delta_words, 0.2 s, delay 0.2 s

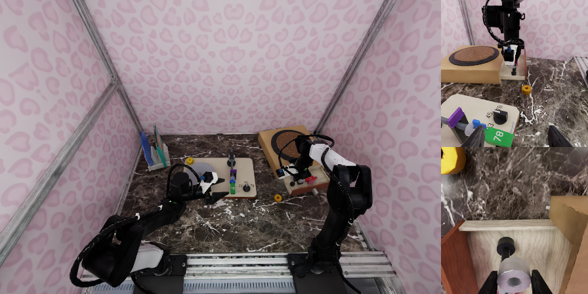R 365 812 485, -2 100 3, -22 -3 98, 30. L 6 689 365, 96 13 26, 26 1 -96, 58. Camera 888, -1 76 65, 100 1 0

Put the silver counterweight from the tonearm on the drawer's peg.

R right 3 down 1 near 7 tipnear 2 tipright 1 close 5 L right 0 tipaway 0 open 1
